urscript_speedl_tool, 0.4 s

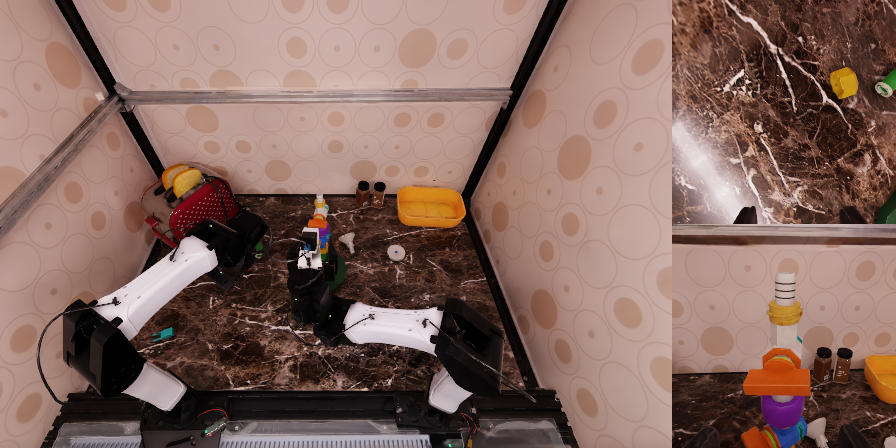R -44 589 439, 7 1 100, 100 -2 -7, 62. L -267 701 418, -28 91 30, 54 -11 83, 40. Camera 878, 1 77 64, 100 -1 0

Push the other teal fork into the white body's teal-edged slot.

speedl(in_tool([0.004, -0.023, 0.013, -0.02, 0.01, 0.02]), a=5) # right
rq_move(75) # right
speedl(in_tool([0.054, -0.060, 0.075, 0.17, -0.05, -0.45]), a=5) # left
rq_move(143) # left
